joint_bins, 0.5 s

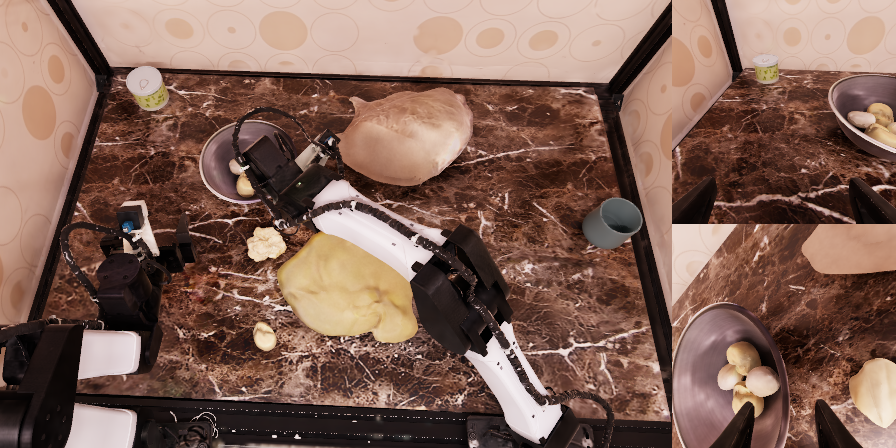R joints 53 137 116 -36 24 78, 448 85 89, 63 10 -77, -45 -76 -47, 46. L joints -3 90 11 63 -7 1, 357 317 100, 96 10 -27, 9 -99 -4, 95. Camera -2 8 866, 42 -1 -91, -1 -100 0

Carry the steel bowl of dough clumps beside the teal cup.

125 148 146 131 126 125 120 128 128 128 128 128 128 255
